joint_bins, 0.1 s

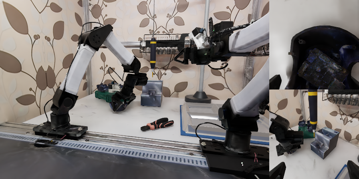R joints 11 46 34 2 -34 -5, 274 -155 289, 69 71 -14, 72 -69 -2, 97. L joints -34 118 79 -59 -24 -108, 325 169 28, 13 40 -91, 95 -31 1, 96. Camera -508 -114 287, 96 23 -18, 24 -97 0

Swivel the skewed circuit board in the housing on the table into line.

128 128 128 128 128 128 255 128 128 128 128 128 128 255
